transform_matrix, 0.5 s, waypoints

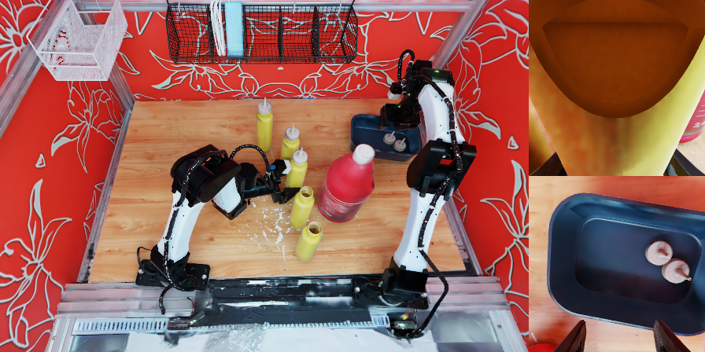R 498 -328 139, 22 7 -97, 8 -100 -5, 55. L 309 -34 73, 34 -94 -9, -94 -34 1, 74. Camera -165 44 871, 51 3 -86, 8 -100 1
right matrix: 0.972 0.079 0.222 0.498 0.065 -0.996 0.068 -0.328 0.226 -0.052 -0.973 0.139; gripper: 0.055
left matrix: 0.041 -0.940 0.338 0.309 -0.083 -0.341 -0.937 -0.034 0.996 0.010 -0.091 0.073; gripper: 0.074

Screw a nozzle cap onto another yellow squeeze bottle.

right matrix: 0.919 0.296 0.259 0.529 0.277 -0.955 0.111 -0.376 0.280 -0.030 -0.960 0.097
left matrix: 0.034 -0.945 0.324 0.299 -0.095 -0.326 -0.941 -0.019 0.995 0.001 -0.101 0.076; gripper: 0.075
